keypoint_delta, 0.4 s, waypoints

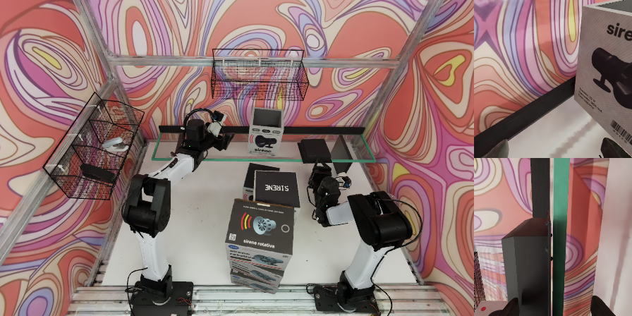R 339 731 604, 13 3 99, 0 100 -3, 53. L -43 633 705, 59 23 78, 79 6 -61, 69. Camera 881, 0 75 66, 100 0 0

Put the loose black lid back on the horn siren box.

R500496505498509499498487501 L501500499502500499495500504
